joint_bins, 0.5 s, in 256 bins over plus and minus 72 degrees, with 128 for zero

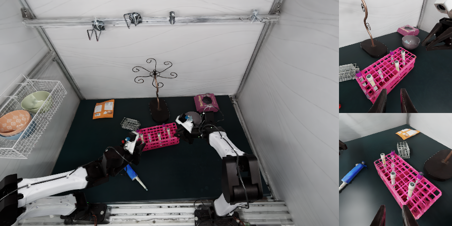R joints 8 92 59 -18 -55 -39, 352 -116 163, 23 86 -45, 94 -31 -10, 26. L joints -54 65 31 13 -23 -9, 265 55 183, 82 -46 -34, -49 -87 1, 23. Camera -112 -110 876, 64 5 -77, 6 -100 -1

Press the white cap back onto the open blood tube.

126 127 128 126 127 126 74 128 128 128 128 128 128 63
